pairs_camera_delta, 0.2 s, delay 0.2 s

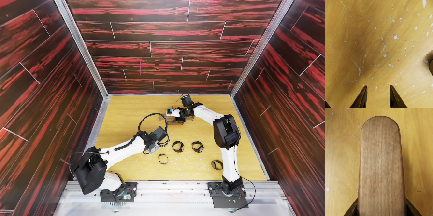R 84 76 985, -57 34 75, 4 -90 44, 49. L -74 225 837, -7 24 97, 56 81 -16, 33. Camera 889, 0 -62 -78

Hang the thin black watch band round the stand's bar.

R: position x=-8 y=-3 z=-2 rotation rx=+1.3 ry=-2.9 rz=-0.7 grip=-15 | L: position x=+31 y=+27 z=-18 rotation rx=-11.4 ry=+0.5 rz=+13.5 grip=-1
